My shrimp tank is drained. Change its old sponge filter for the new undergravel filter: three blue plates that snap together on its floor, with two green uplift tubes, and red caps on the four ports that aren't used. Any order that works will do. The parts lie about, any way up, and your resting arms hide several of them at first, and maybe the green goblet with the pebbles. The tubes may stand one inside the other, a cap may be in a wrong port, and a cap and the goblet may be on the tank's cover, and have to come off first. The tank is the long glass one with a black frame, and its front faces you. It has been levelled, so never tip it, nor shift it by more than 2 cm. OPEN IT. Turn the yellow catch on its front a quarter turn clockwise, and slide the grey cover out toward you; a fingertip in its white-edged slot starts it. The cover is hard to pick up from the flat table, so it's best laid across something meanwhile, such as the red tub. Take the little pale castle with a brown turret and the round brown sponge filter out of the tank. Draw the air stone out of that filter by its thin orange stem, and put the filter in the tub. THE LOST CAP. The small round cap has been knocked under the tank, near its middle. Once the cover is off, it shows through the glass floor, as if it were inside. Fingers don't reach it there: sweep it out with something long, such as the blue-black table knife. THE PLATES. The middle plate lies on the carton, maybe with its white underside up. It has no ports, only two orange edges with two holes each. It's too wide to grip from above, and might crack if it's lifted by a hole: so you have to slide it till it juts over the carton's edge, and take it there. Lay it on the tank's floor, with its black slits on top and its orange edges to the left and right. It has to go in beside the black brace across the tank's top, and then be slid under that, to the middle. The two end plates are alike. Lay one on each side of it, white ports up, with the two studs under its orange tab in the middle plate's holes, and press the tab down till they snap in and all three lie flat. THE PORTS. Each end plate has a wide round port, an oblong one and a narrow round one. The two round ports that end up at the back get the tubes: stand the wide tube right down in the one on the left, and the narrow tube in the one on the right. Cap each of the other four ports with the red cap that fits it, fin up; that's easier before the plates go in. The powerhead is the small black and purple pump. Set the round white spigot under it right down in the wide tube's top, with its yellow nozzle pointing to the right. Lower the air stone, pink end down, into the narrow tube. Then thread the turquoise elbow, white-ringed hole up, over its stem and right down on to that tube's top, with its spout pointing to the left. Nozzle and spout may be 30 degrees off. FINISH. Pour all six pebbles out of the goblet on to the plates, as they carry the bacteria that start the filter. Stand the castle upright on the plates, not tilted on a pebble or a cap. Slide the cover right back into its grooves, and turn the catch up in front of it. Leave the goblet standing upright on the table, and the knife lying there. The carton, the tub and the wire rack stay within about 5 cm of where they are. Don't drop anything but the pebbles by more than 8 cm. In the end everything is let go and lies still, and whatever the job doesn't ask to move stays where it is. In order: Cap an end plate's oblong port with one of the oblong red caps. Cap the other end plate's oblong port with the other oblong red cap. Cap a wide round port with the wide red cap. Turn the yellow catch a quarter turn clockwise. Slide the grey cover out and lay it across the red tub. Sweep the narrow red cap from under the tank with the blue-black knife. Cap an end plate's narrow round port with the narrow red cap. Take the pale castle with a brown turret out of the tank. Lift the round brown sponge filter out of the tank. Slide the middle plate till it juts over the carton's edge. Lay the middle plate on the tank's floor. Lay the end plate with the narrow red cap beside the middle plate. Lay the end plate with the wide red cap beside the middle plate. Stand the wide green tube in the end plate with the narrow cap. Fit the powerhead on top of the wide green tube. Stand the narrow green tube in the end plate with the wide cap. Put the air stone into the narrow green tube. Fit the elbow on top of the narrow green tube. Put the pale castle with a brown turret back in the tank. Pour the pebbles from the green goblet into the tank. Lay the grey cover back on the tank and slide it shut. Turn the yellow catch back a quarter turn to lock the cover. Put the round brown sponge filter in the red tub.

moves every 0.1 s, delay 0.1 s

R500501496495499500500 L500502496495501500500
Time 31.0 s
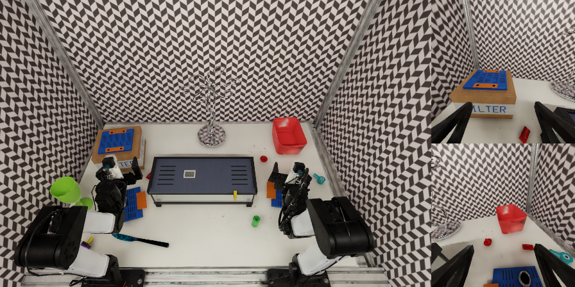C550 R571685378515507599598508485096 L408679378483504598598496518095

R501503493490498500500 L500503492489501500500
R501496490489498500500 L500497488488502500500
R501495490488498500500 L500493488488503500500
R500498490486497500500 L499496489486503499500
R500498491485497500500 L499497490485503499500
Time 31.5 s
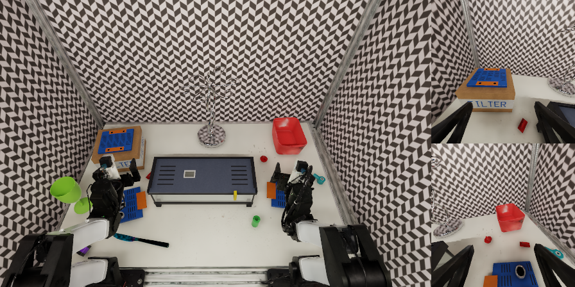C550 R572681374514513598599507485096 L408675374484512598599497517095

R500497490484496500500 L500496488484503499500
R500496489484496500500 L500496486484503500500
R500496487483496499500 L499496484483503500500
R500496485482496499500 L499495483482503500500
R500494482481495498500 L499495480481503501500
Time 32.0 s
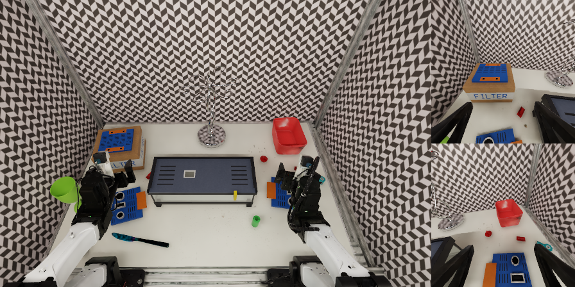C550 R573676370512526596599506486096 L407671369486526595599498515095

R500493480480495498500 L499494478480504502500
R500492477479495497500 L499496475478504502500
R499493475478494497500 L499496473477504503500
R500493472476494497500 L500497470476505502500
R500493469475494497500 L500497466476505502500
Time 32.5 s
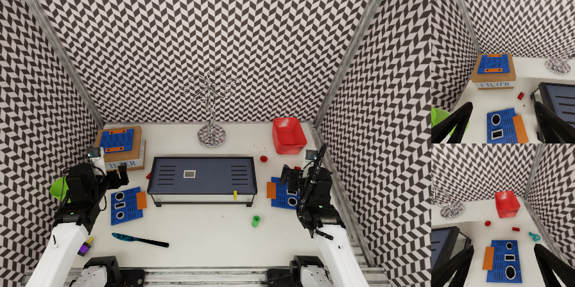C550 R574669364510545589599501489096 L405666362487546588599502513095

R500492466475493498500 L500496463475506501500
R499492464474492500500 L501495461475506499500
R499494464474492501500 L501495463475506498500
R497495467476491503500 L502498465477506497500
R495497470479491503500 L504501469479506497500
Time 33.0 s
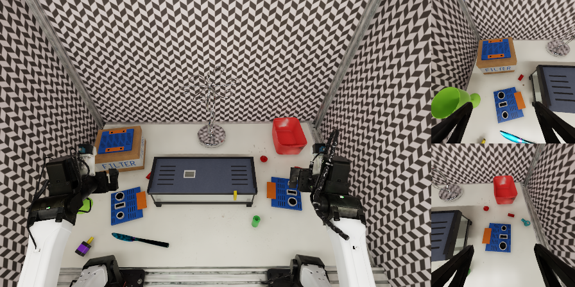C550 R577662355507566575600496494096 L404660351490567574599505509095

R494501476484493503500 L505503476485506497500
R496493478486494504500 L502494478487505496500
R500483478487495504500 L498487478487504496500
R501481484492496503500 L499484484491503497500
R496489488495495503500 L503491488495504498500
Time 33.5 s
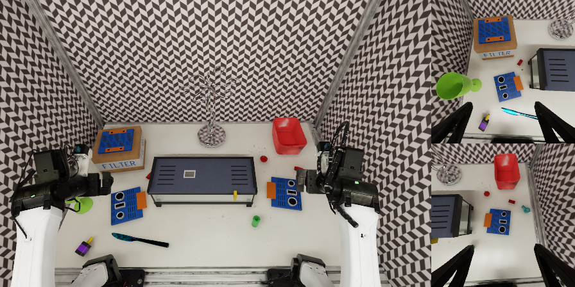C550 R579659348503579561600499497096 L402658345494580559600502506095

R492500490496495503500 L507499490496504498500
R493500493498496502500 L505499493498503499500
R495497497499497501500 L503497496
R496496498 L503495498
R497495499 L502495499
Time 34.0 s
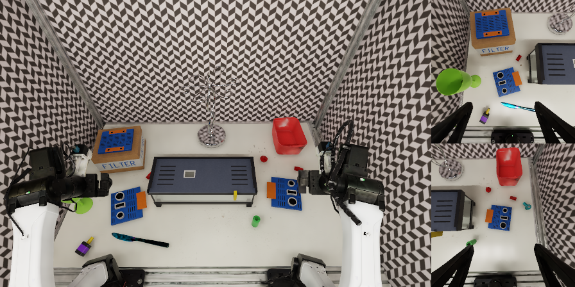C550 R578658346500582557600500500096 L403659342497583555600501504095

R498496500 L501495500
R499498500 L500496500
L500498500
hold
hold
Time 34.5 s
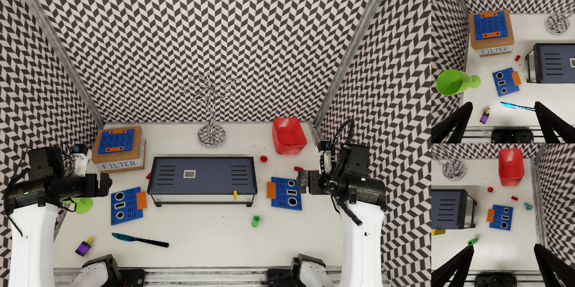C550 R577657345498582557600501502096 L403657342498583556600501502095

hold
hold
hold
L501507518501505501460
L503513535502511502460
L508530554501518502460
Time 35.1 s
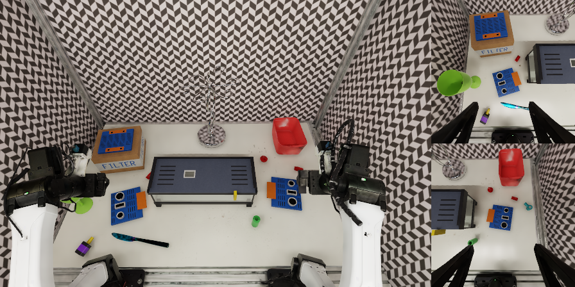C550 R577657345498582557600501502096 L403657343498582557600502501067

L513547567499523502472
L520561568499526502481
L524562565501527503495
L528561558504527503500
L530561555504527502500
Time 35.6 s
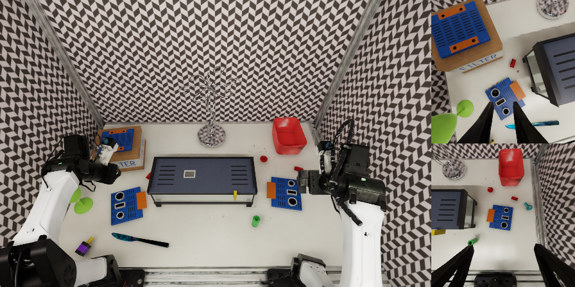C550 R577657345498582557600501502096 L408678365512587549596501474029

L532566545503524501500
L533568537502522501500
L528559525501516500500
L523548520501510500500
L514529512502505500500
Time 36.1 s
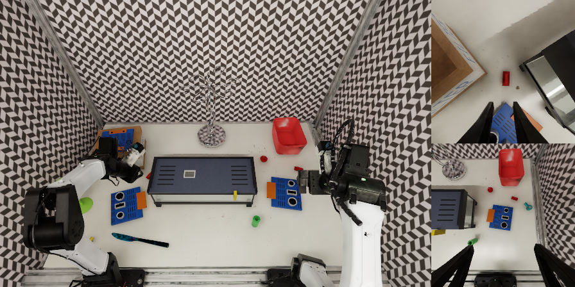C550 R577657345498582557600501502096 L419703380524588542586501450029

L509516506502503500500
L505510501
L504510498
L504511496
L504511495497502499500
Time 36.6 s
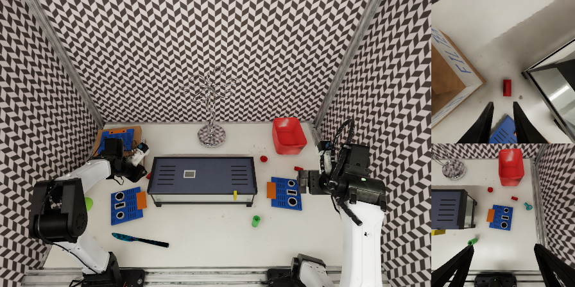C550 R577657345498582557600501502096 L421706383524586544585503448029

L504511495497501499500
L504508496
L503505496
L501501499
hold
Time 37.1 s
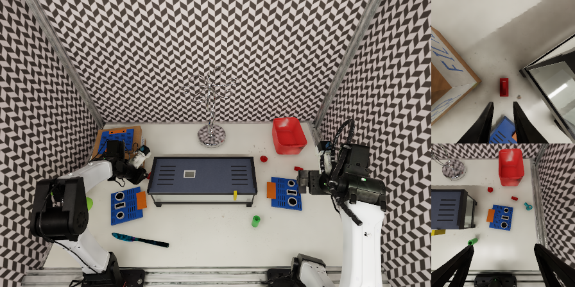C550 R577657345498582557600501502096 L422709382525587542584501446029

hold
hold
L502505505
L504510508501500500500
L505511509
L505510509
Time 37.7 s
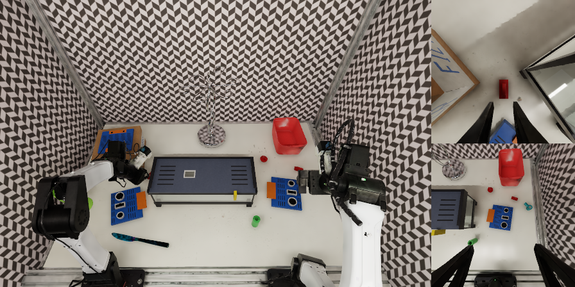C550 R577657345498582557600501502096 L422712382526587541584501446029

L504507508
L503507507
L501505505
L501505504
L501506503
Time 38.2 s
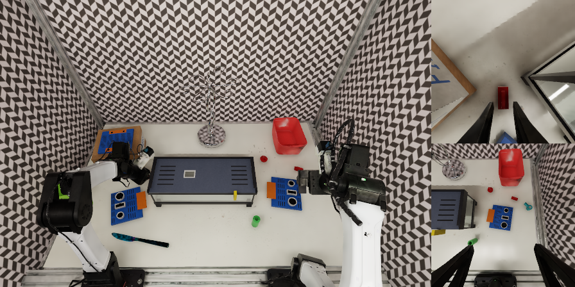C550 R577657345498582558600501502096 L424715385527587542584501445029

L502508503
L502509502
L500506501
L499503501
L499501501
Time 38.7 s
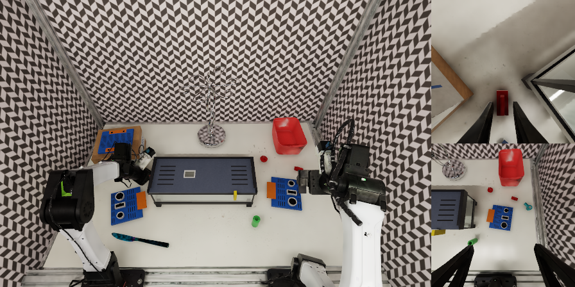C550 R577657345498582558600501502096 L425717386527586542583501445029

L498501501
L499501500
L498502500
L499501500
L499501500
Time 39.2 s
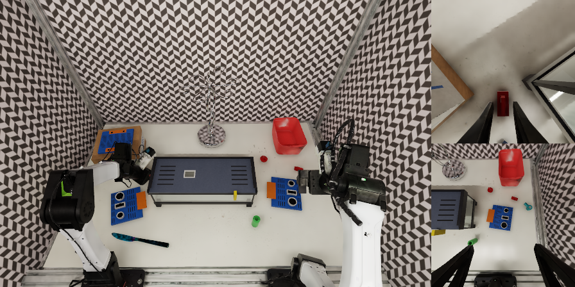C550 R577657345498582558600501502096 L425717386527586543584501446029

hold
hold
L499501500499500500494
L500501499499501500494
L500500500499501500488
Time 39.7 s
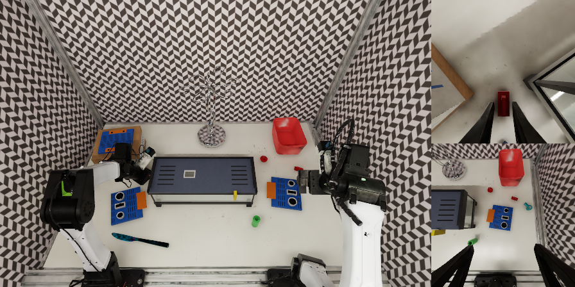C550 R577657345498582558600501502096 L425717386526587543584501446025

L500499500500501500488
L500498500500500500490
L500499500500500500492
L500499500500500500494
L500499500500500500495
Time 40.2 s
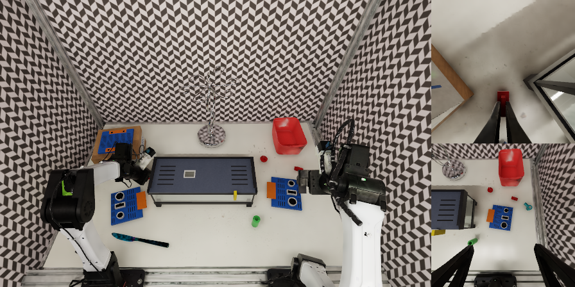C550 R577657345498582558600501502096 L425717386526587542584501446005

hold
hold
L500499500500500500504
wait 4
L500485497498500500500
L500470494497501500500
L498456491
L495444490501502500500
L485439478502504500500
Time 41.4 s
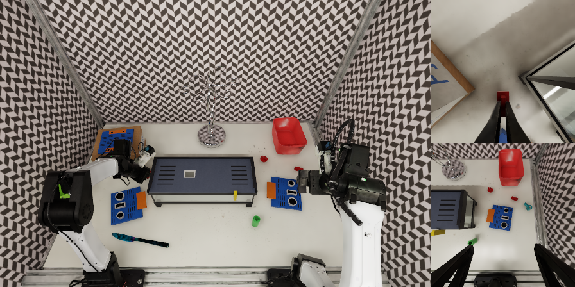C550 R577657345499582558600501502096 L425711384526589538584499446005

L477440466500506500500
L470442451499507499500
L471442443499508499500
L486448433499510498500
L500453427499511498500
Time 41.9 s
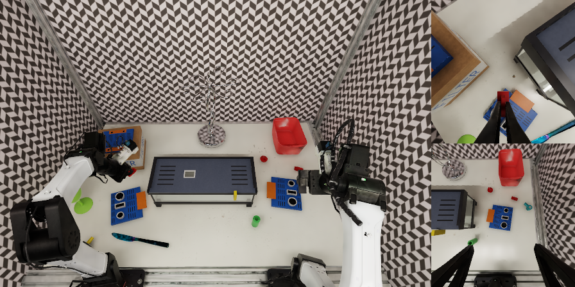C550 R577657345499582558600501502096 L414688371526588539582501443005

L518464423499511497500
L528473421498511497500
L542490425497510497500
L550501433498509497500
L561514451498508497500
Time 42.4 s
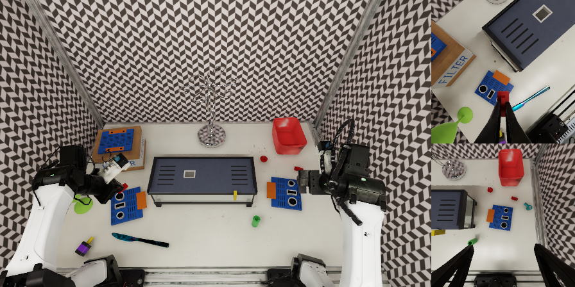C550 R577657345499582558600501502096 L421674344530587539575504434005

L561522467499504497500
L563529484500502497500
L565532496503499497500
L568531503505498496500
L572529507506498494500
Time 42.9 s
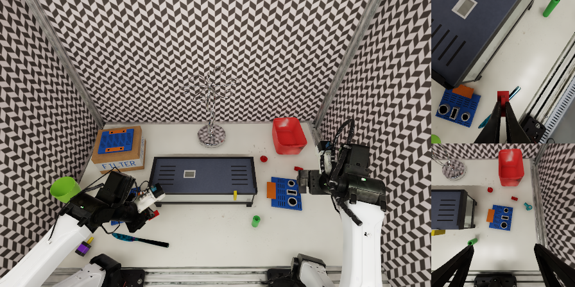C550 R577657345499582558600501502096 L450685326538589527558500418005

L575529508506498493500
L578528507507499492500
L580528504507500491500
L581526502507501490500
L571524504506501490500
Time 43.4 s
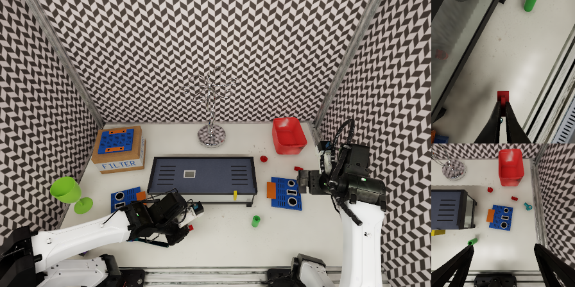C550 R577657345499582558600501502096 L478702321538590520548500412005

L561520505506501491500
L543515510506499490500
L529515511505498491500
L517508510504497492500
L509504508504498494500
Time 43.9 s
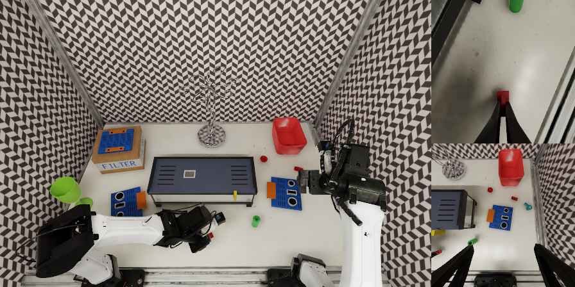C550 R577657345499582558600501502096 L493715319540589520544500410005

L506499506503498495500
L505498506503498496500
L504499505503498497500
L503499504502498497500
L502500503
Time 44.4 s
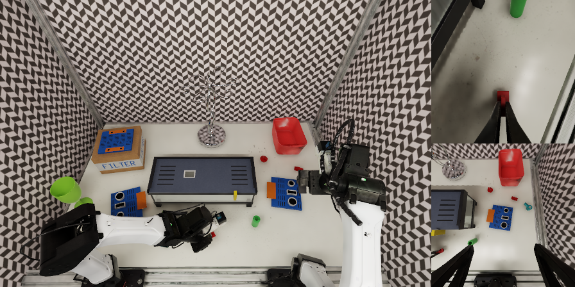C550 R577657345499582558600501502096 L494715320543588522545500411005

L501500502
hold
L501502501
L501505501
L500509501
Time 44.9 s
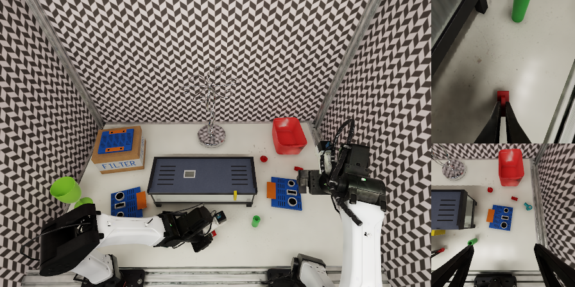C550 R577657345499582558600501502096 L495715321544586523546500411005

L500511500
L499508500
L499507500
L500500500
L500500500500500500500
